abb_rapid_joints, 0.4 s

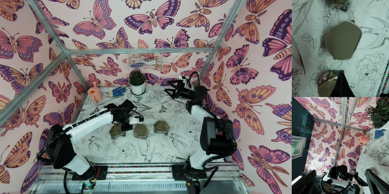R joints -6 99 62 61 -72 101, 421 -189 328, 38 92 12, 24 3 -97, 95. L joints -40 97 75 -58 10 41, 245 59 111, 1 -27 -96, -99 -16 3, 0. Camera -49 -48 798, 64 0 -77, -1 -100 -1
T_ROB_R: MoveAbsJ [-5.9,99.2,61.7,61.2,-72.3,100.6], vmax, fine, tool0;
T_ROB_R: g_MoveTo 95.4;
T_ROB_L: MoveAbsJ [-39.6,96.9,75.4,-58.0,10.4,40.7], vmax, fine, tool0;
T_ROB_L: g_MoveTo 0.0;

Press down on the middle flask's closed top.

T_ROB_L: MoveAbsJ [-45.5,103.1,80.7,-55.3,7.1,32.1], vmax, fine, tool0;
